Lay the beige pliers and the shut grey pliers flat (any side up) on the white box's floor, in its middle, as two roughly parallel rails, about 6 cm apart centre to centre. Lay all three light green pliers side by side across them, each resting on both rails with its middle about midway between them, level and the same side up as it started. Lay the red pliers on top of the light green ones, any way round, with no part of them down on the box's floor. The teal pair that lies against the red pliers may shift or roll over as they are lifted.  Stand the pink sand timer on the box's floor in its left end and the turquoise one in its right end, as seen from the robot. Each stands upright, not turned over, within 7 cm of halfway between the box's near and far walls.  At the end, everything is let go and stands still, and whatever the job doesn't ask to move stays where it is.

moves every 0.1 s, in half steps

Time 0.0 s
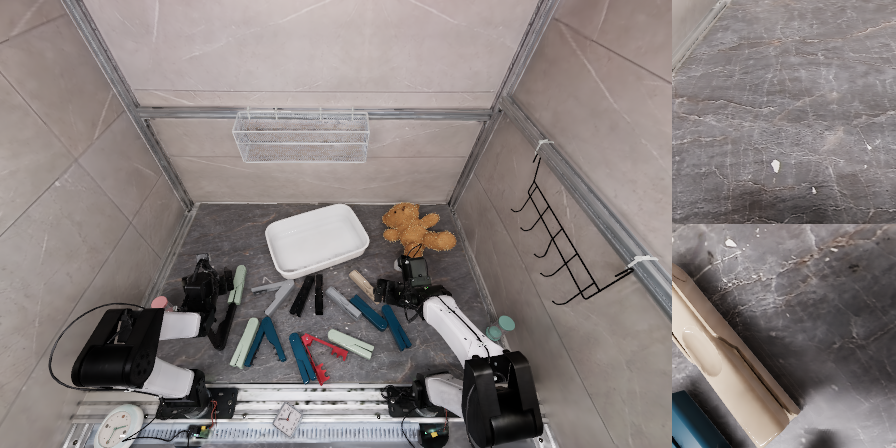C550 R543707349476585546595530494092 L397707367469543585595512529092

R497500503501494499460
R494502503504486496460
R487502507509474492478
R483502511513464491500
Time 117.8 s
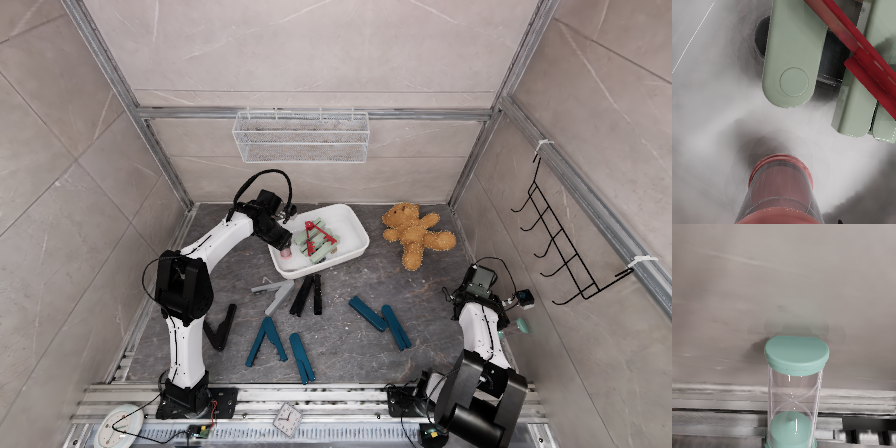C550 R621692324581559503504500400031 L457697391523592531583498445043

R445446485499506499500 L503546527508498500490
R444438478497510497500 L500536521
R443438473497512497500 L499528520
R457452474494512497500 L498520518
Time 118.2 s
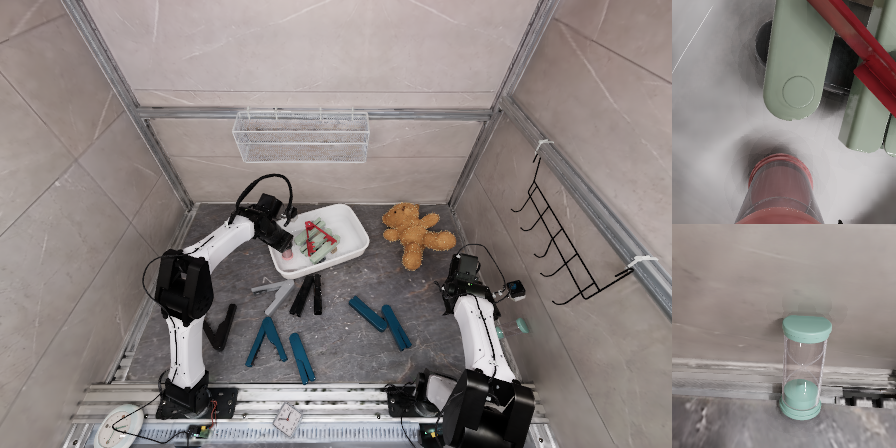C550 R611683325580559505505501400031 L458700392524591533584498445043

R479472471494512497500 L498518515
R496490469493512495500 L497520514
R500494479493508495500 L497520511
R502492487497504494500 L497520508
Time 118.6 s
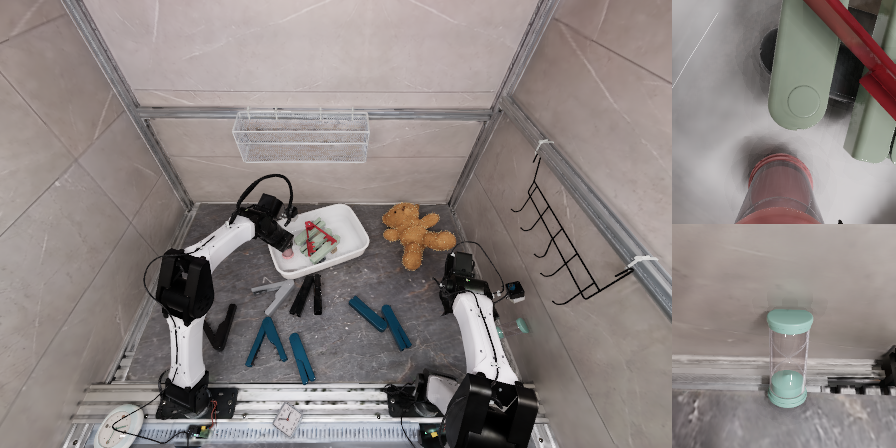C550 R610682323580560501501500400031 L458701393523591534584499445043

R502492490497504494500 L497514506
R502490493497504494500 L498506504
R502492493497502494500 L497500503500500500516
R502494496 L499498501500500500516
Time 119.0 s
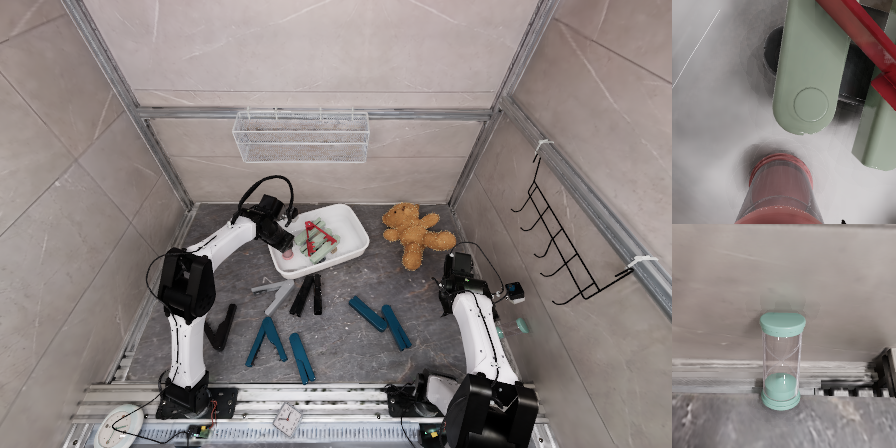C550 R610681321581558499500499400031 L458702394522591534584500446051

R503494500 L499498501500500500512
hold
L500478500
L500454500
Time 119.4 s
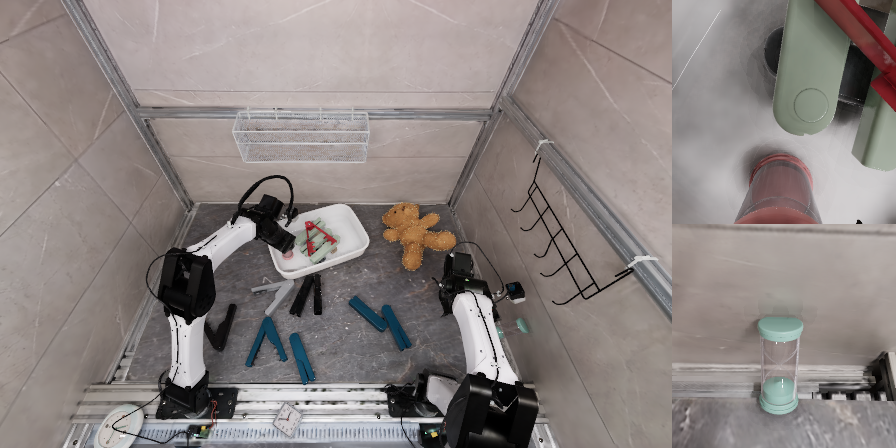C550 R610681321582558499500498400031 L458701394522591534584500446057

L495426494500500500534
L491410487497500500534
L488430478496500501518
L485424465
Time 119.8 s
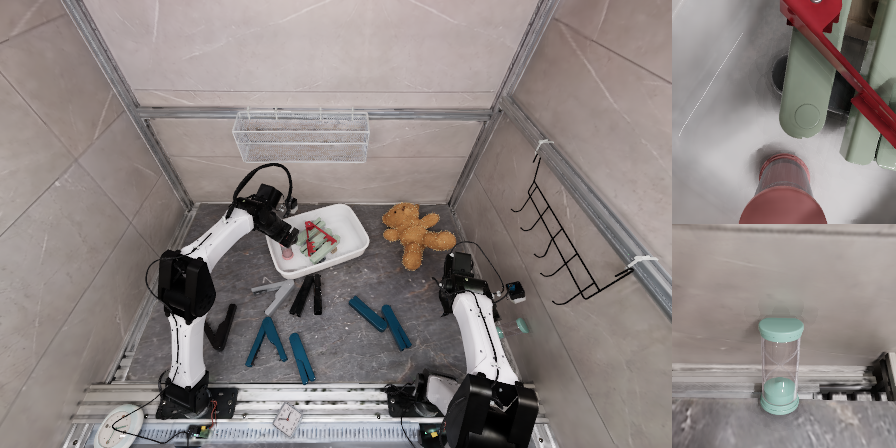C550 R610681321582557499500499400031 L458692395523591536584500446091

L479424457
L476408457
L480406464
L480408467
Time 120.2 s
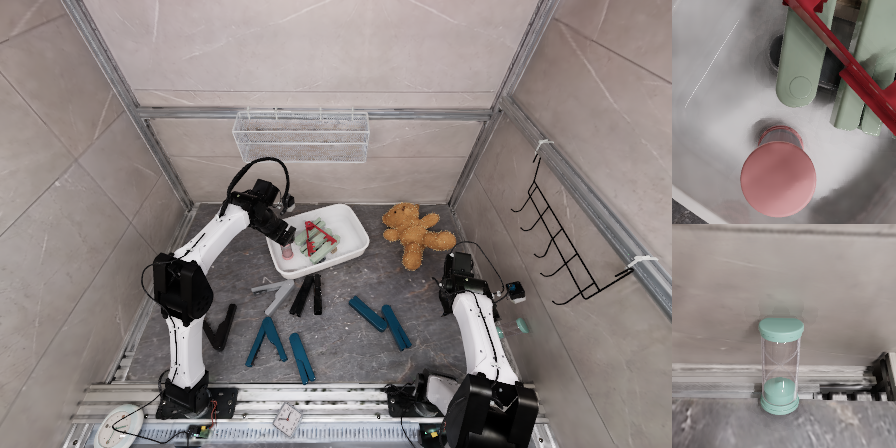C550 R610681321582557499500499400031 L456686391521592532584499446091

L482420468
L481432471
L484436474
L486440475
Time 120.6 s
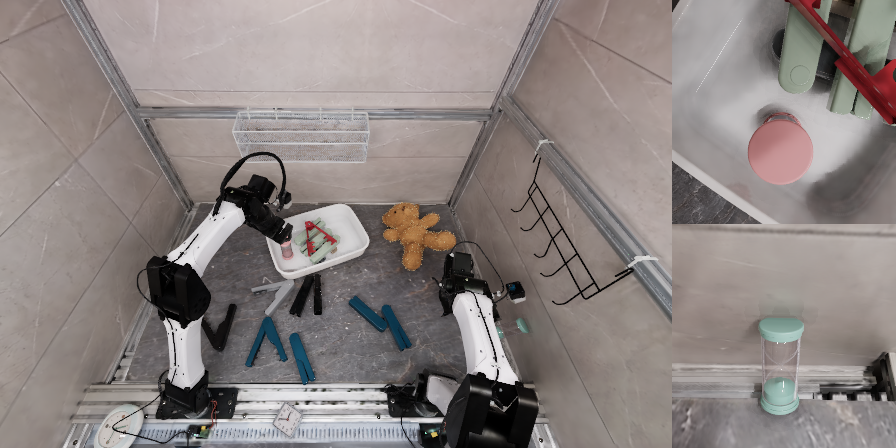C550 R610681321582557499500499400031 L455680389521592532584499446091

L488440475
L490440477506504497500
L488438478506504497500
L488438478506504497500
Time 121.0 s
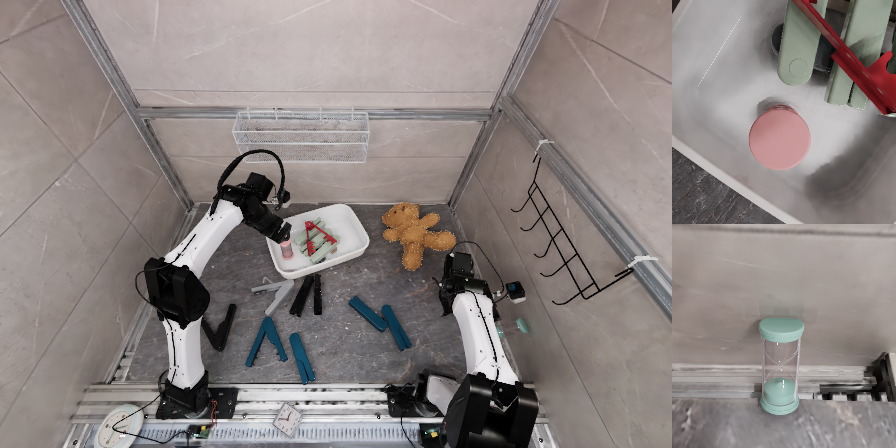C550 R610681321582557499500498400031 L454677388521593532584500446091

L491444481506502497500
L491450481504502496500
L492456483504502496500
L494456484504502496500
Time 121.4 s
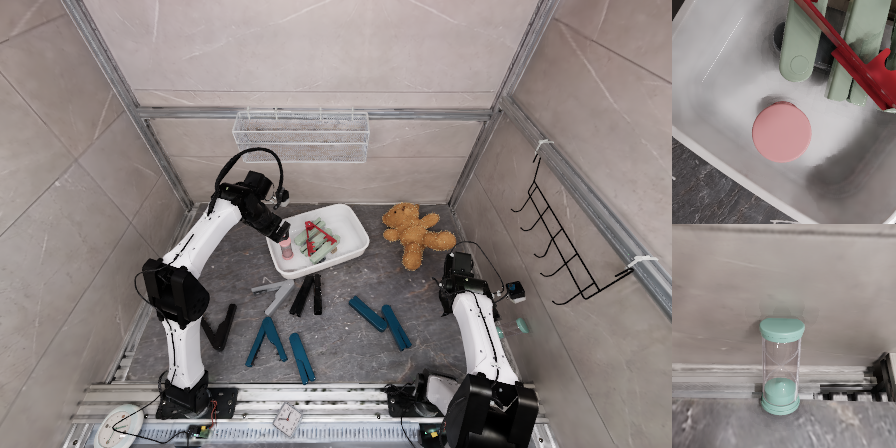C550 R610681322582557499500499400031 L453676387521593531584500446091

L495456486507502496500
L496456487507504496500
L498462489507502496500
L498476491
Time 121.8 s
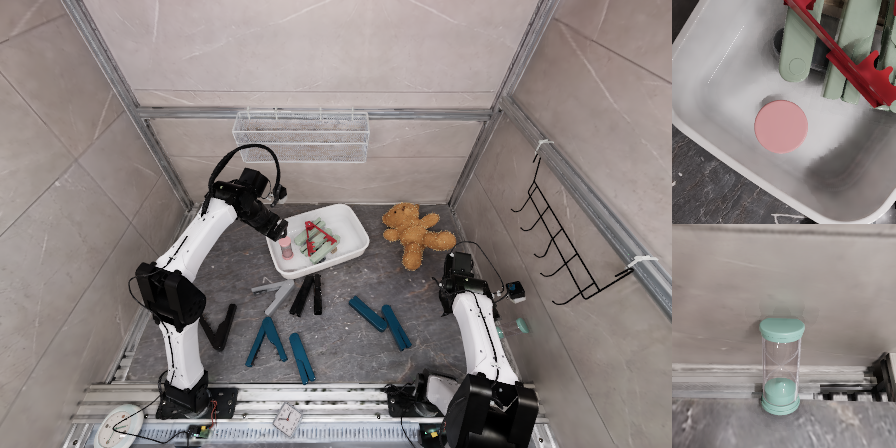C550 R610681322582557499500499400031 L452671386522591534584500446091

L500494497
L501506499
L501510501
L500510503
L501510501
L500508503
L500508503
L500508503
L501508501
L500508503
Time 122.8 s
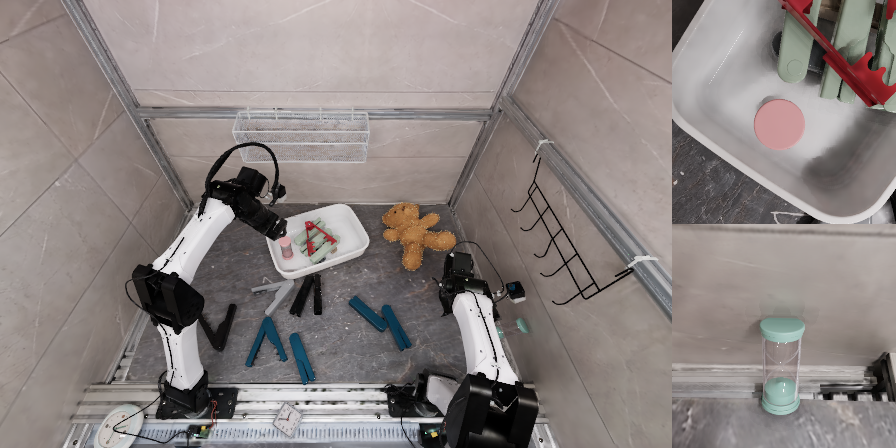C550 R610681322582557499500499400031 L452670385523591535584500445091

R507518499500500503540 L500508503
R514534501501500504540 L501508501
R527560500500500506533 L501508501
R536582497497500508512 L501506501
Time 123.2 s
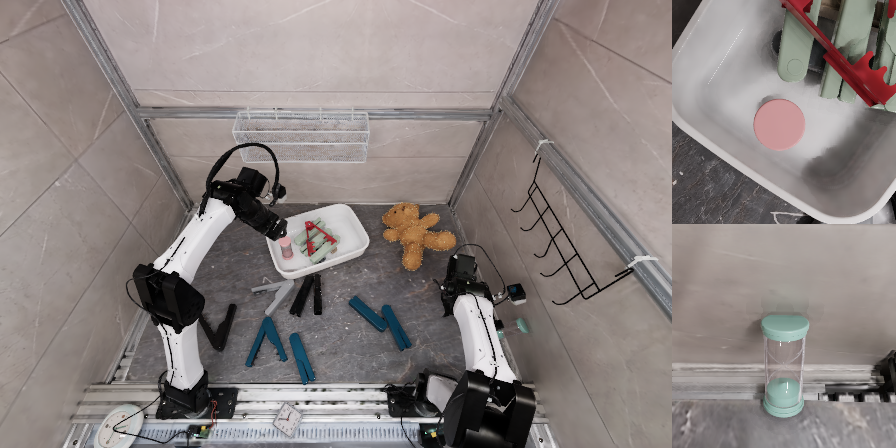C550 R612685321581559499499499400078 L452670385523591534584500445091

R531576501498498507507
R531568510501496507500
R529558511504496504500
R529556508504498504500
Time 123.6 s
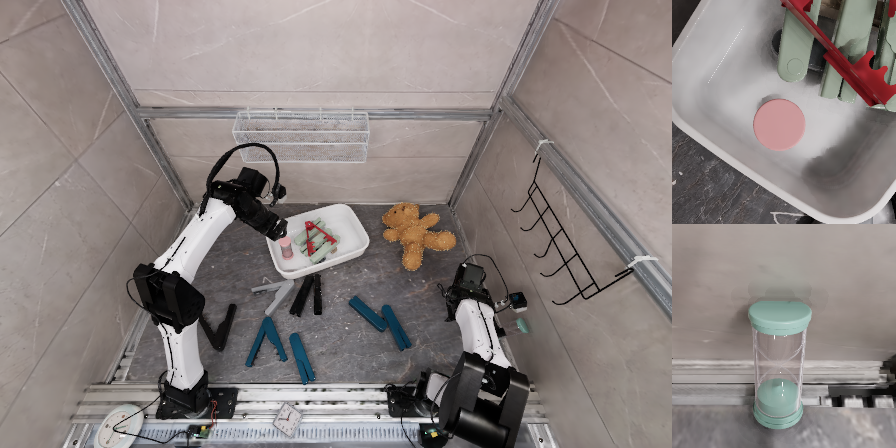C550 R617694321579562498499498400082 L452670385523591534584500445091

R525550507
R517536506
R517528504
R517526501
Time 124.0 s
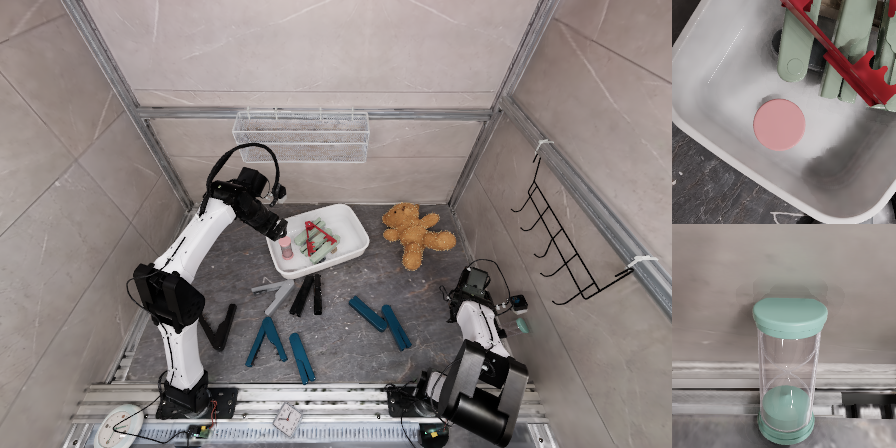C550 R620700323578563499500499400082 L453670385523591534584500445091

R516526496
R514526495
R513524496
R514526495500500503500
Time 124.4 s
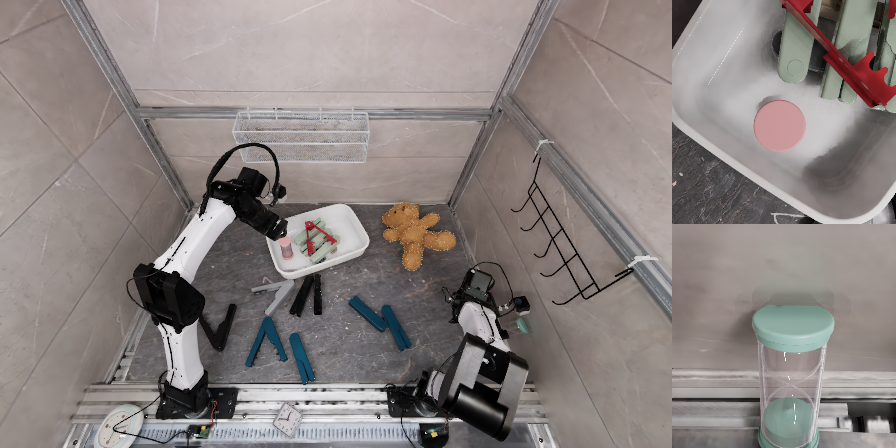C550 R623702323578563500500500400082 L453670386523591534584500445091

R512524495
R505520493
R502518493
R498516491
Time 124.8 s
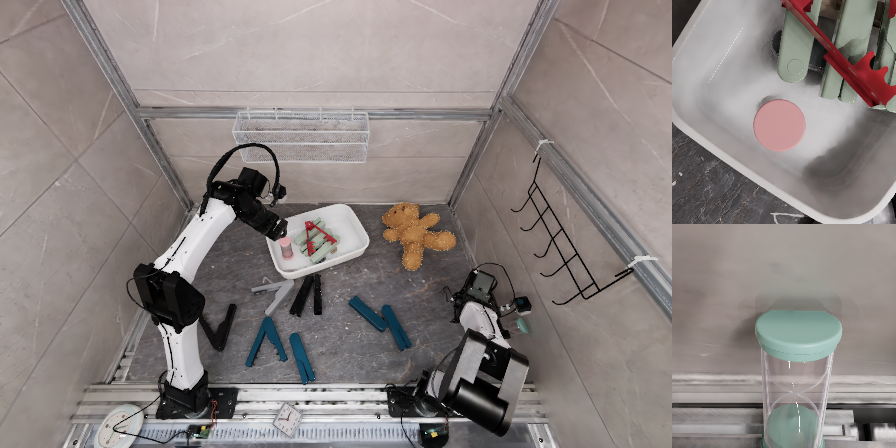C550 R624703323578563500500500400082 L453671385523591534584500445091

R499516490
R498516489
R498516489
R498514491
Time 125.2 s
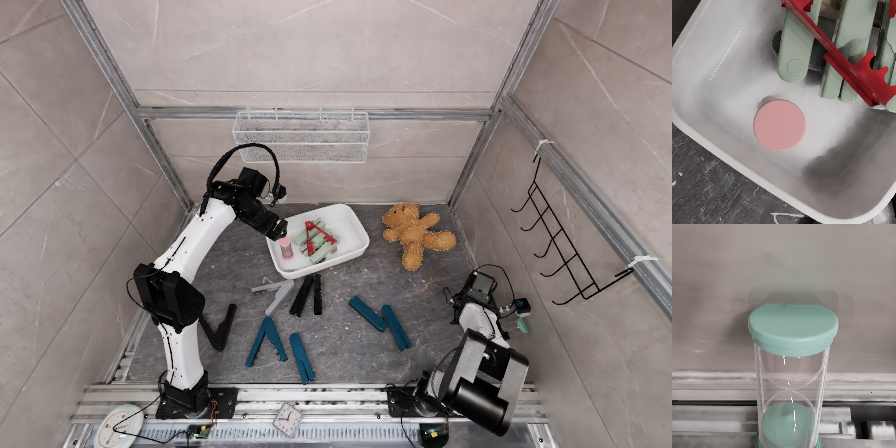C550 R624704322577564500500499400082 L453671385523591534584500445091

R499508496
hold
hold
hold
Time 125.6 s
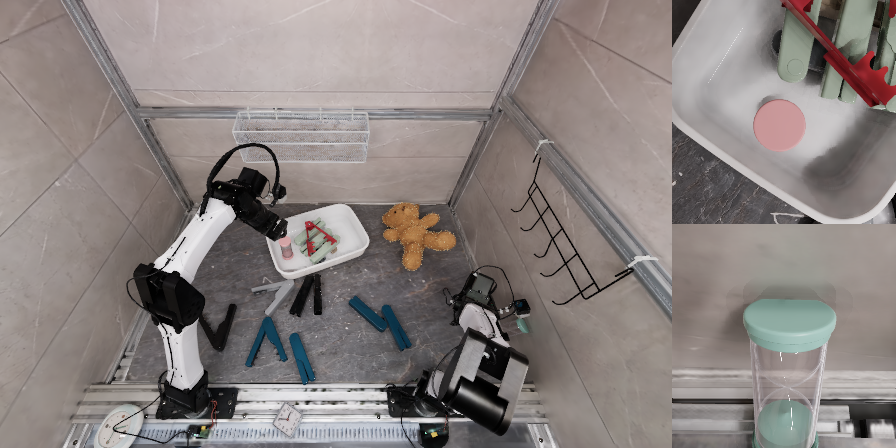C550 R624705322577564500500499400082 L453671385523591534584500445091

hold
R510508499
R520516498
R528522498
R532522503
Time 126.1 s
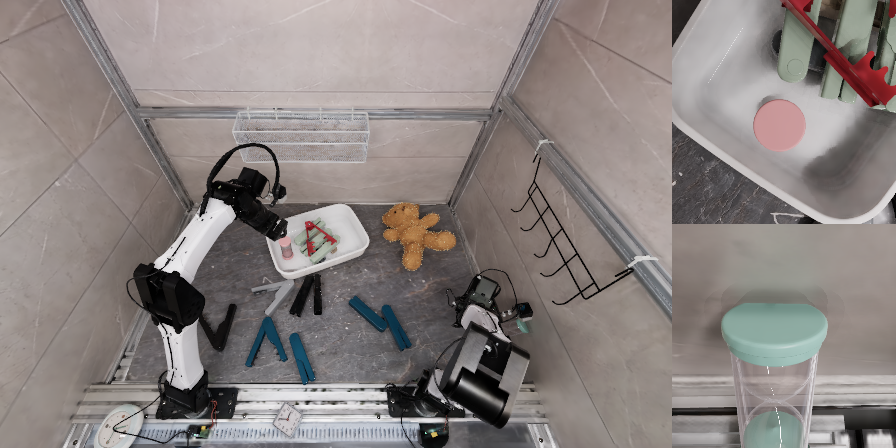C550 R627708321576564498498498400082 L453671385523591534584500445091

R535520509
R535518511503494497500
R533518513503494497500
R533516513503494497500
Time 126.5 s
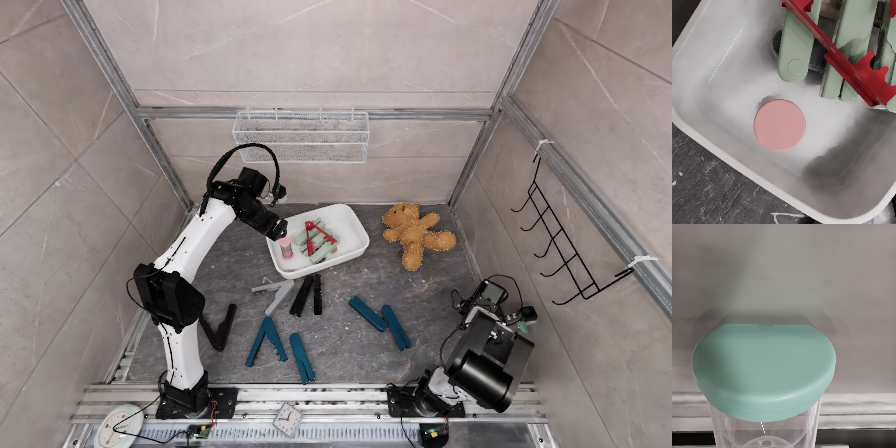C550 R632713320576565497499497400082 L452671385523591534584500445091

R523506514503496497500
R514500512504496496500
R505494512504496496500
R504494510
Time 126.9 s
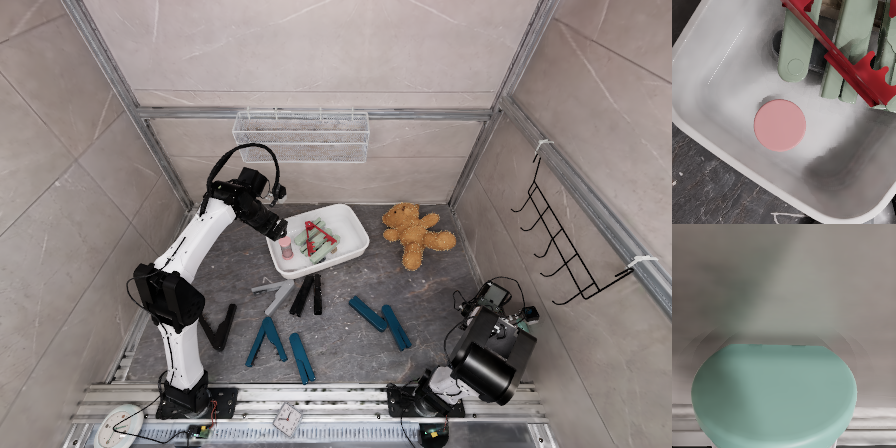C550 R634714321577564499500498400082 L452671385523591534584500445091

R503496506
R503496506
R501496504501498499460
R500498503500500500460
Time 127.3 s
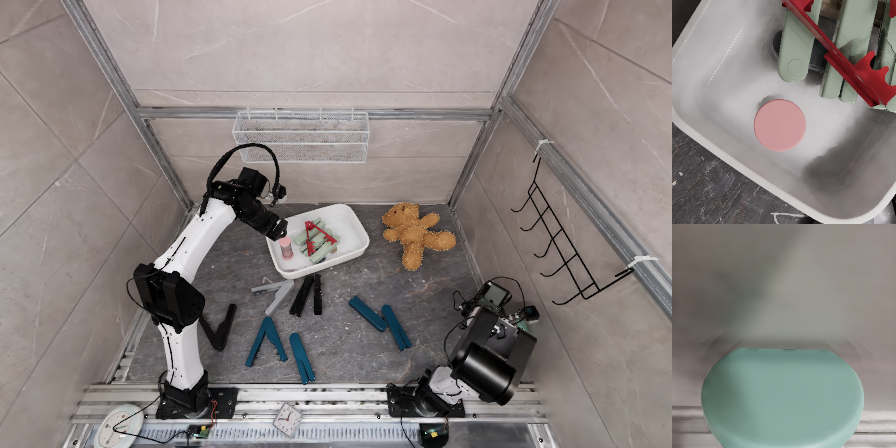C550 R634713321577564500501499400054 L452671385523591534584500445091

R501498501500500500466
R500500500500500500487
R500500500500500500488
R500500500500500500488
R500500500
hold
R499488501
R496474501
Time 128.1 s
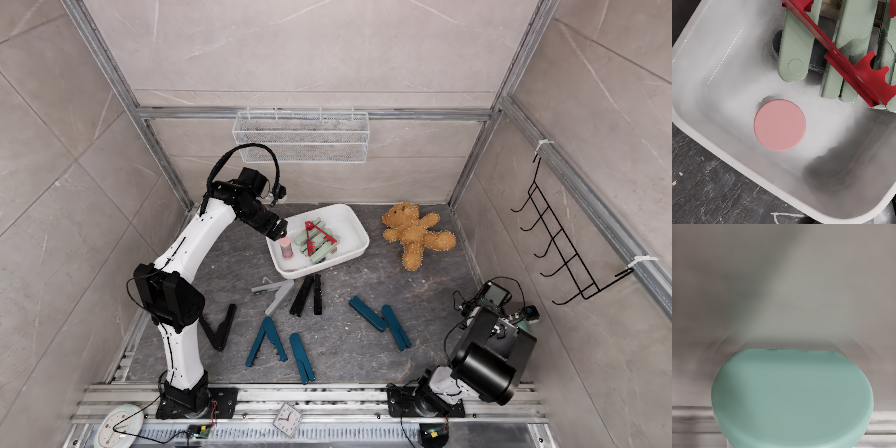C550 R634713321577564500501499400043 L452671385523591534584500445091

R492464500
R490454501
R484452506502502490490
R477456507502502485490
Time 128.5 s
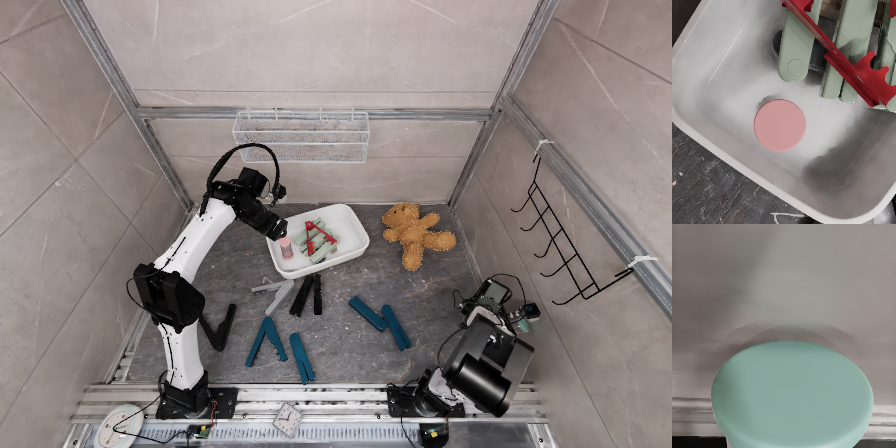C550 R632709322577564501502498400043 L452671385523591534584500445091

R473460503502504479490
R475466493501506477490
R477472486500508479490
R486478485501510483490
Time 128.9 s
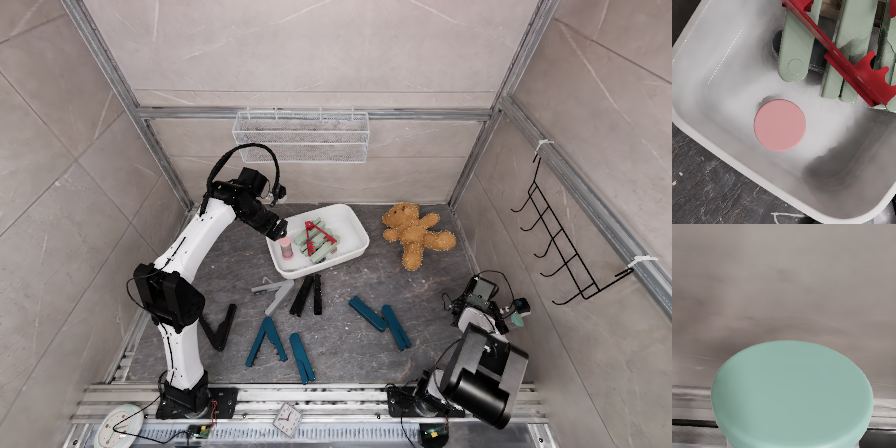C550 R627706323581558503504498400043 L452671385523591534584500445091

R491476487502510485490
R492478488502510485490
R488478490502508485490
R486478488502508485490
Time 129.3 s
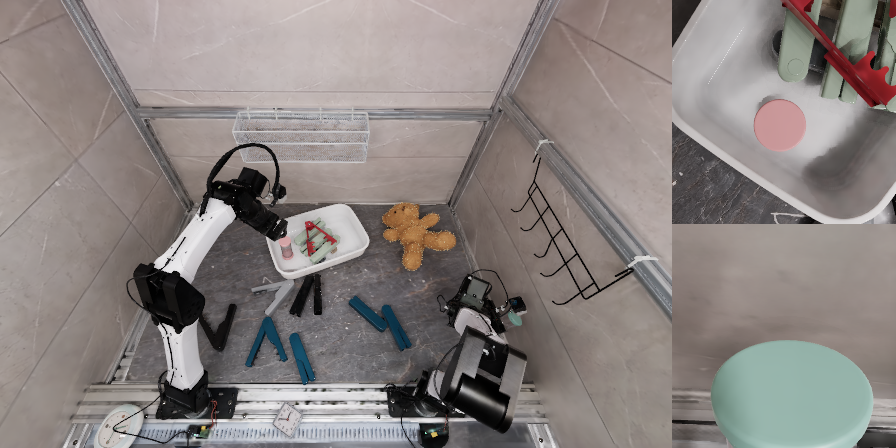C550 R625704324584554502503498400043 L452671385523591534584500445091

R486478488502508485490
R491480487501508486490
R496484487500508489490
R501488486500508492490
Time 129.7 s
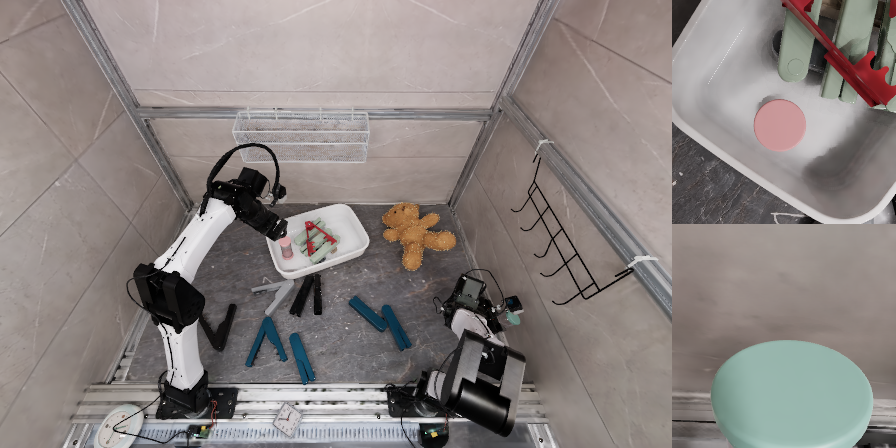C550 R624703323586550502503498400043 L452671385523591534584500445091

R500488489502506493490
R500490489500506494490
R500490489500506494490
R500490492500504494490
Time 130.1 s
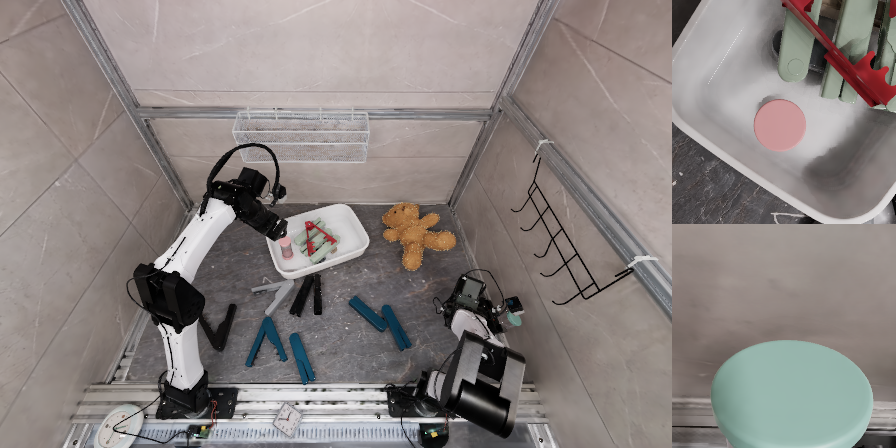C550 R624702323587549500501499400043 L452671385523591534584500445091

R500494494
R499498496
hold
hold
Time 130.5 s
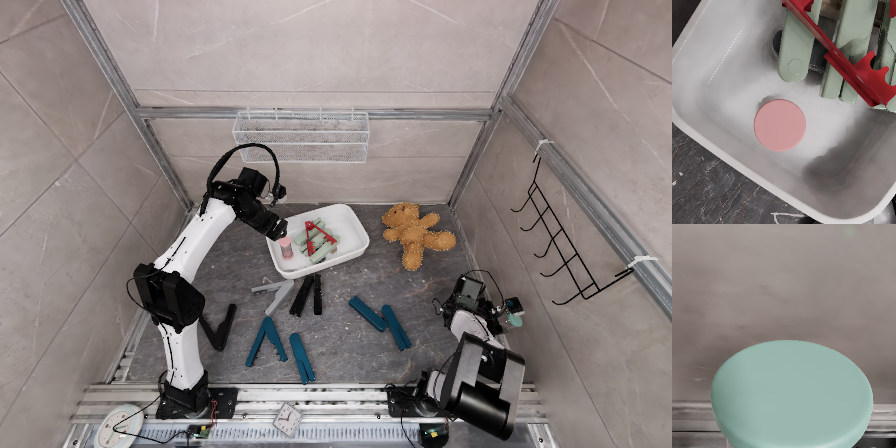C550 R624701322588547499500498400043 L452671385523591534584500445091

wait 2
R494502517502496496490
R489506529502492490490
R482508546504488483490
R484510553504488478490
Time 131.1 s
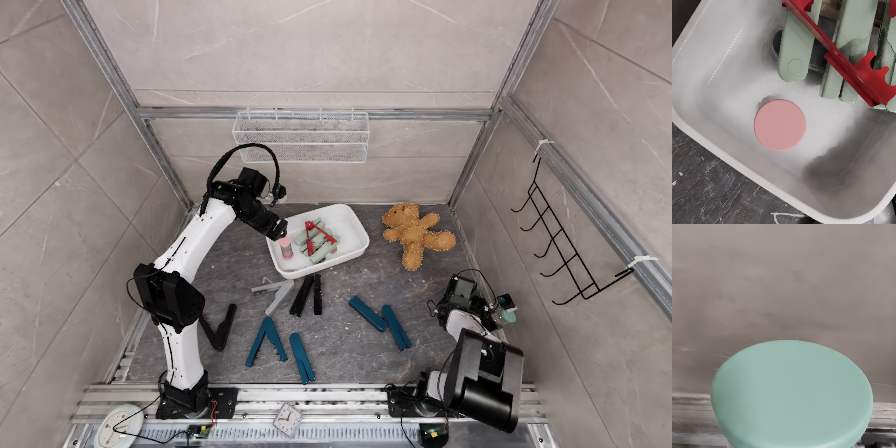C550 R621702325589545503504498400043 L452671385523591534584500445091

R483506559505486473490
R486498562508488471490
R487494563510488469490
R487490563511488468490
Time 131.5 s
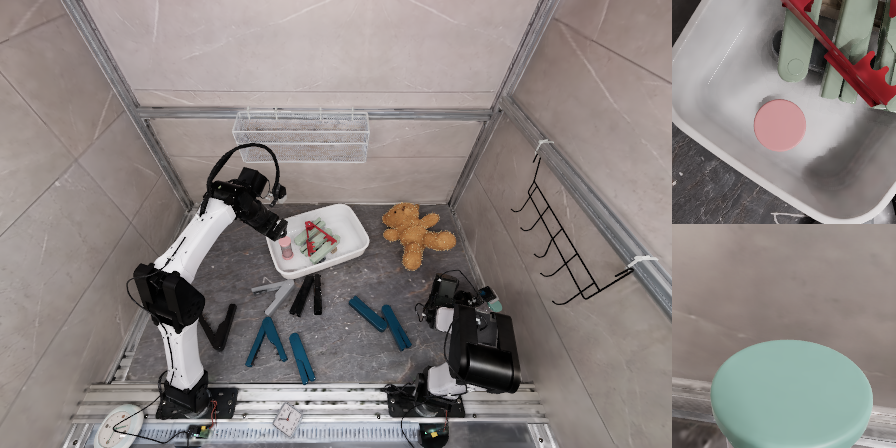C550 R617706335594533512514497401043 L452671385523591534584500445091

R491502555511492471490
R492512545510494475490
R499514531511498482490
R502512520512498489490
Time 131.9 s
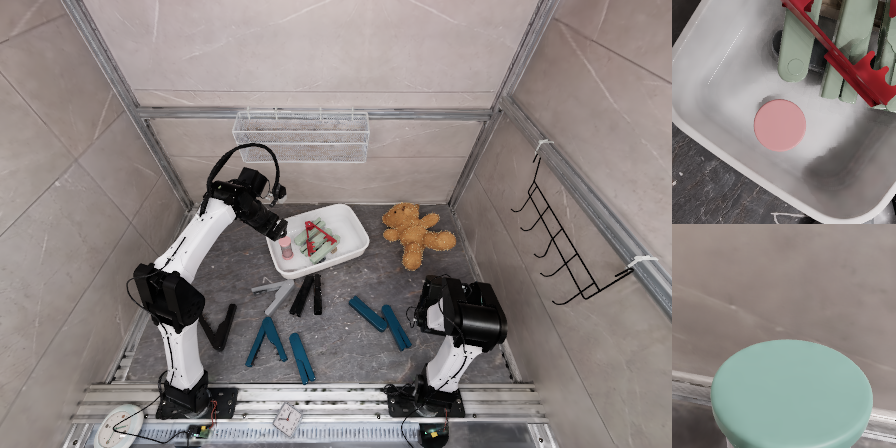C550 R615710340596523516517495402043 L452671385523591534584500445091

R504500513513500493490
R502500509507498496490
R501500507
R501502504
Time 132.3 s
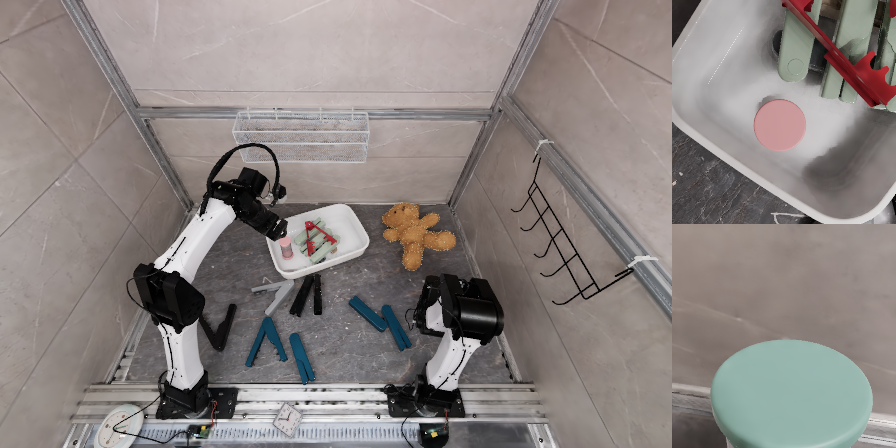C550 R615710341597520517517500401043 L452671385523591534584500445091

R501506504
R501506501
R501506501
R501504501
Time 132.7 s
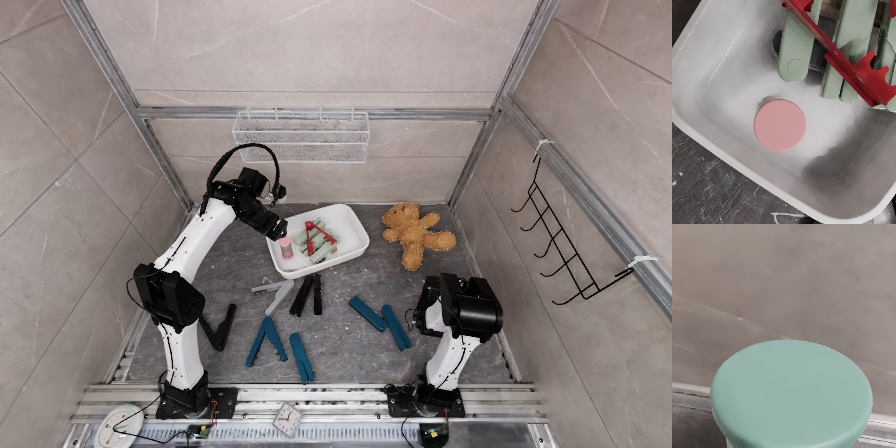C550 R615710341597519517517499402043 L452671385523591534584500445091

R501502501500500500540
R501502501501500501540
R501502501500500503526
hold
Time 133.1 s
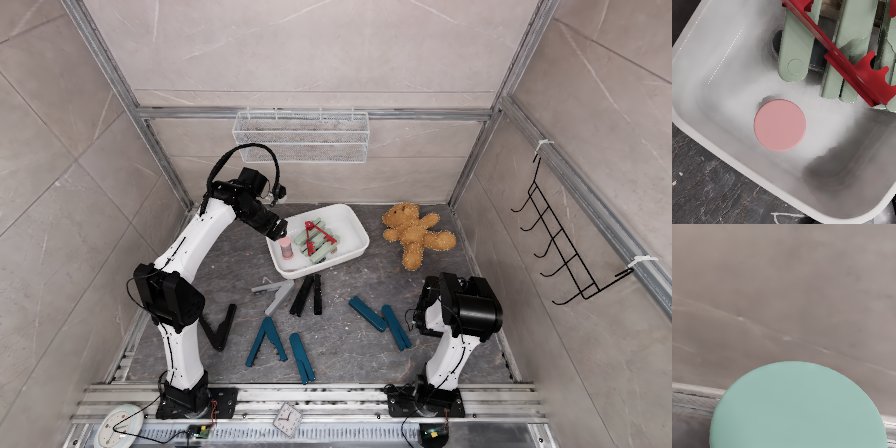C550 R615710341597519517518499402081 L452671385523591534584500445091

hold
R498500504
R500498506
R500496506
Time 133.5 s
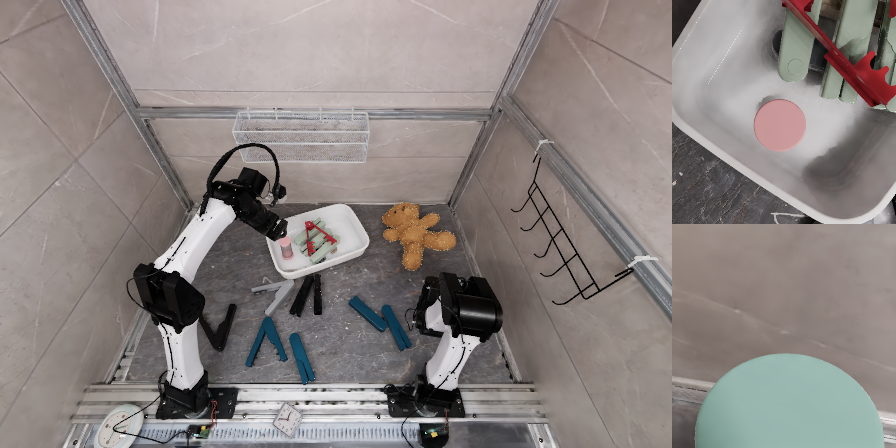C550 R615711341597520517518497402081 L452671385523591534584500445091

R500472506
R500448506
R487440501
R475448496
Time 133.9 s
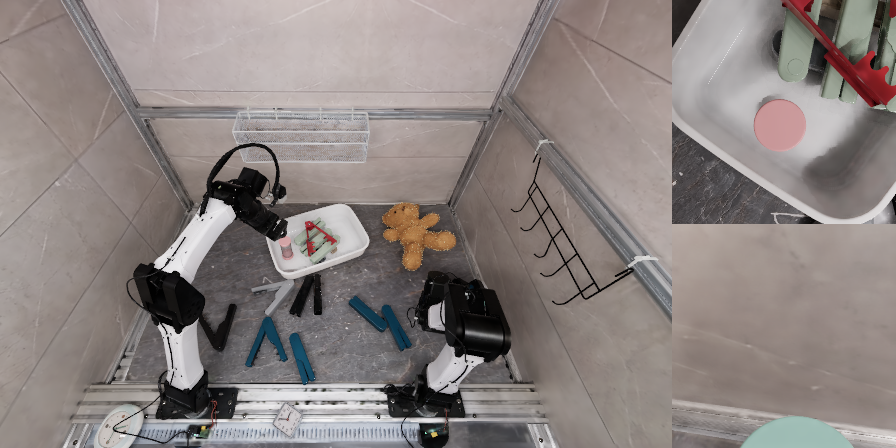C550 R615702342596519519518504402081 L452671385523591534584500445091

R468476489486498508495
R470490485477496513495
R485494484471492524500
R494498484465488532500
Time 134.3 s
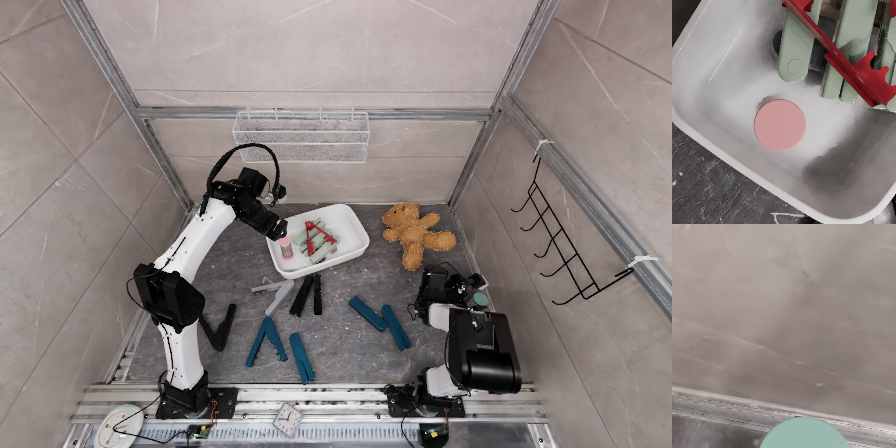C550 R611696343594527521522501402077 L452671385523591534584500445091

R499502487461482541500
R500506489460478545500
R498512489458472546500
R492512491458468546500
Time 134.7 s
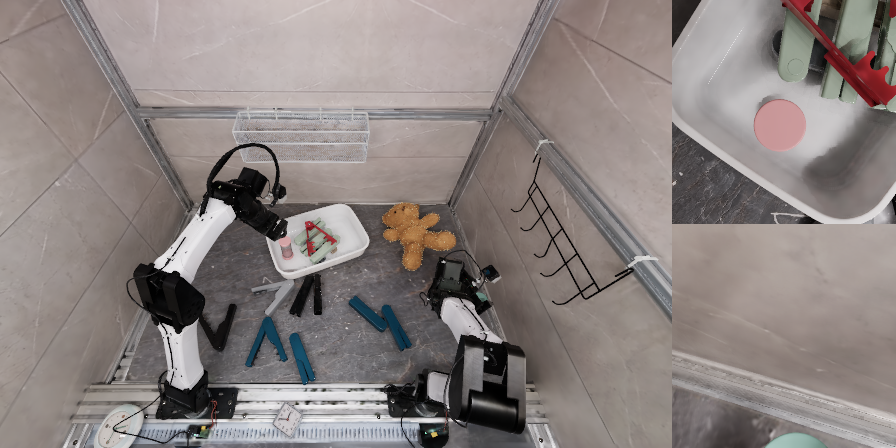C550 R613692342585547524530496405077 L452671385523591534584500445091

R489508494461464546500
R487504498464460547500
R487500501468458545500
R484498501471456545500
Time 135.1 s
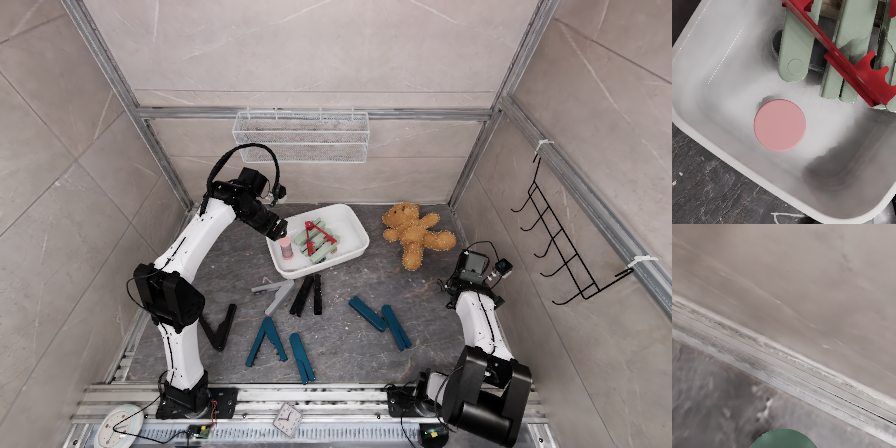C550 R614691342571565527542492410077 L452671385523591534584500445091

R483496502474452546500
R481494503477450546500
R480498505480450543500
R478504506481452542500
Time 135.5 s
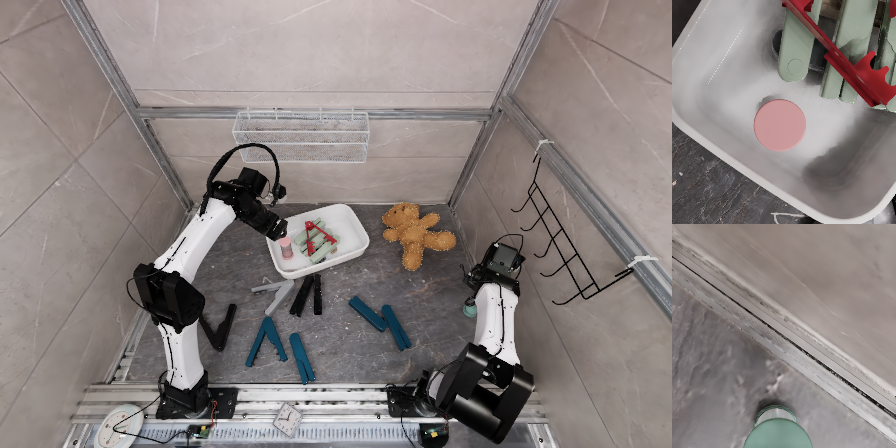C550 R615686342548581533560497420077 L452671385523591534584500445091

R477512505486462529500
R477514505491472519500
R479514503494480511500
R488510505494488505500
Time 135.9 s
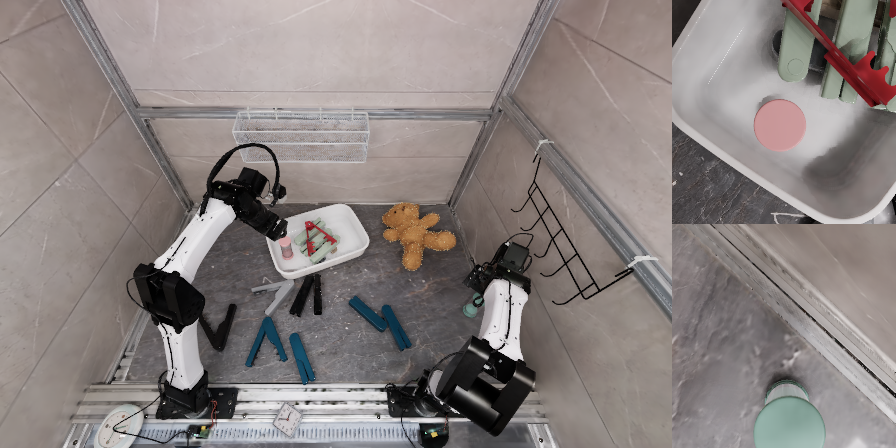C550 R613687342536587534569500427077 L452671385523591534584500445091

R494506505497492503500
R498504507499494501500
R501502507
R503500506
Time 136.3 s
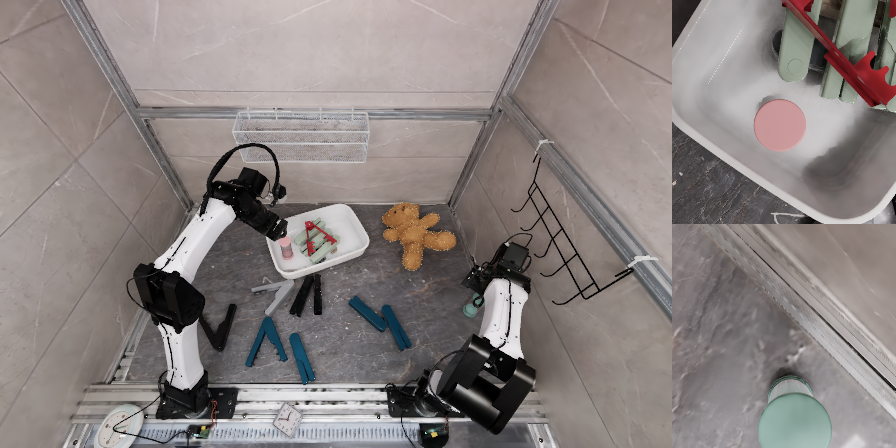C550 R612688342534588534570500429077 L452671385523591534584500445091

R501500504
hold
hold
hold
R503508500503500494500
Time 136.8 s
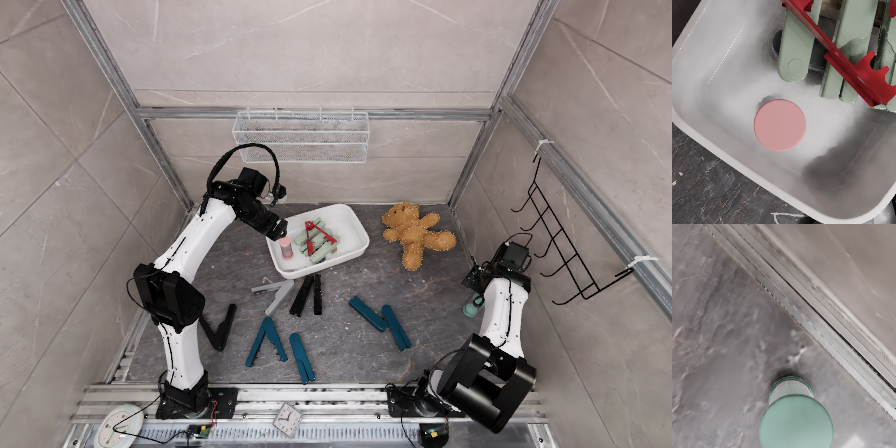C550 R612688342534587535571500429077 L452671385523591534584500445091

R503516497507500490500
R505530493513500485500
R502536487516502482500
R506530492521502478500
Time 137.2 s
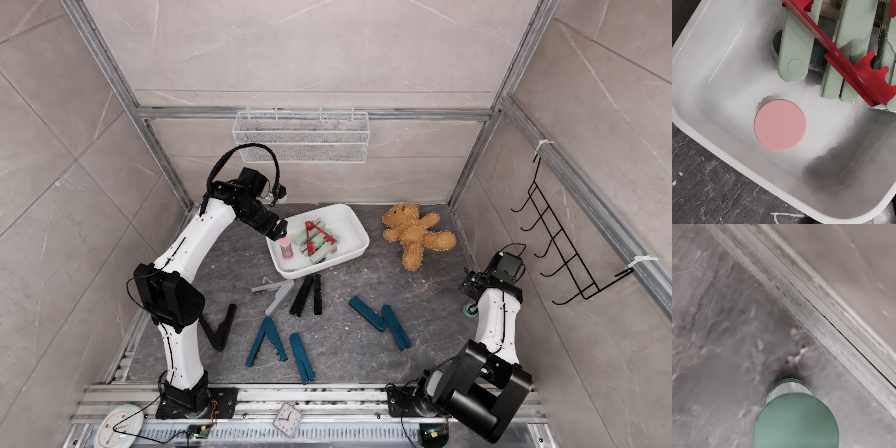C550 R611694341537585538571500430077 L452671385523591534584500445091

R513524499524502476500
R518528505522502477500
R518536508519502480500
R519534512515502484500
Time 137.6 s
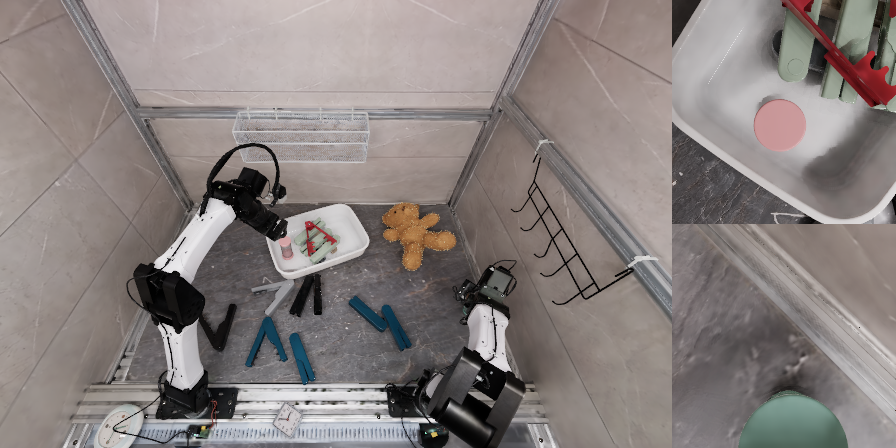C550 R611701340543579545572501430077 L452671385523591534584500445091

R519530512512502486500
R518514511509502489500
R513508505505502493500
R510504499503504494500
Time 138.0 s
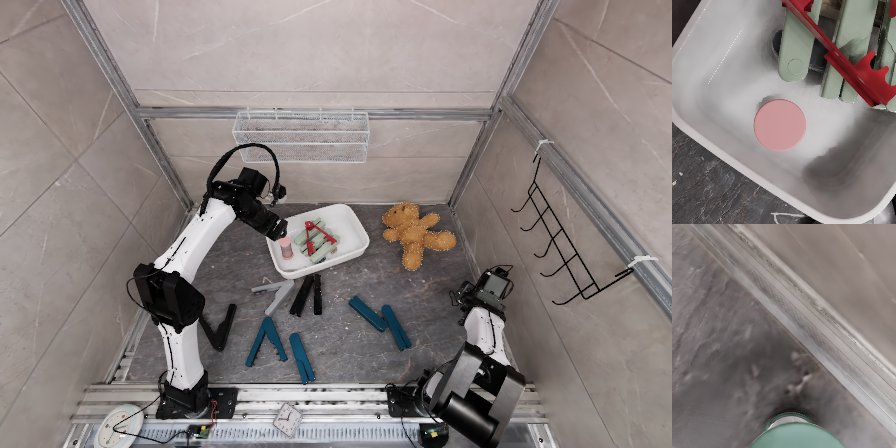C550 R613703342545575548572501431077 L452671385523591534584500445091

R506506495
R505508493
R503510492
R502510490
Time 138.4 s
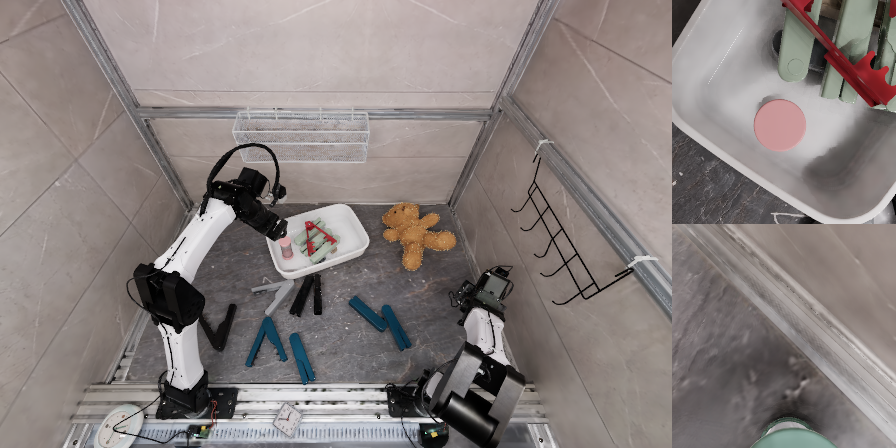C550 R613703342547574548572500430077 L452671385523591534584500445091

R502508493
R502504496500502500460
R501500499500500500460
R500500500500500500471
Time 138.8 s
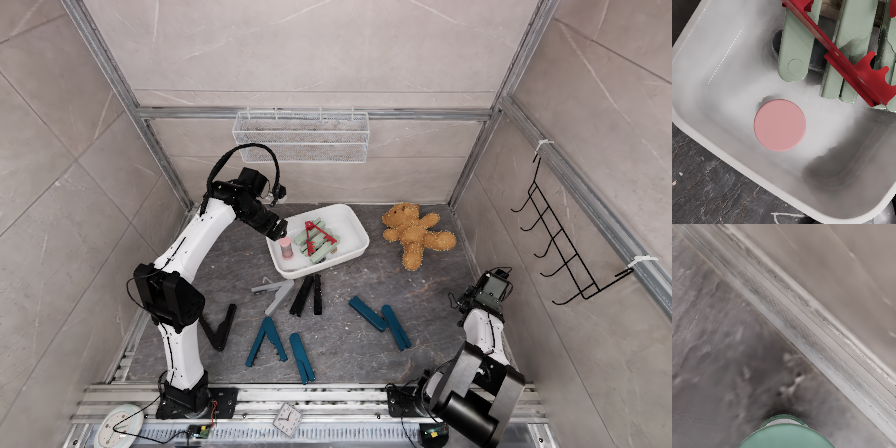C550 R614703342547574548571500430043 L452671385523591534584500445091

R500500500500500500487
R499500501500500500488
R499500501500500500488
R499482501
R497464500
R488444487
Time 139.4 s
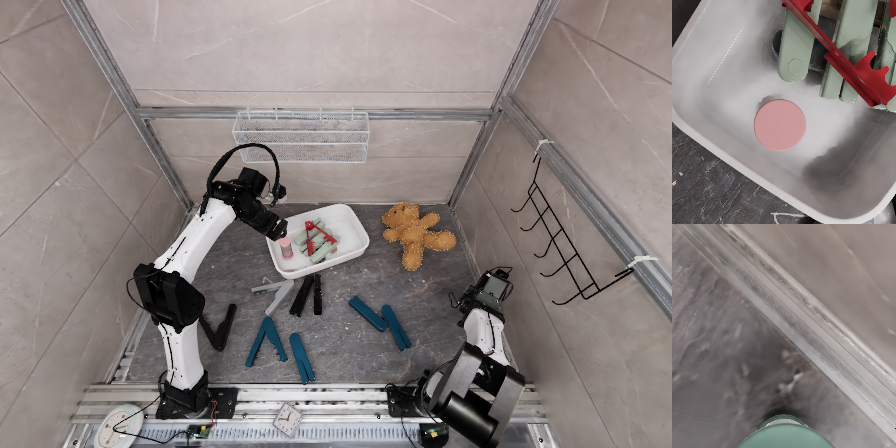C550 R613703341547575547571500429043 L452671385523591534584500445091

R478422479
R465406467
R454404456
R446416449
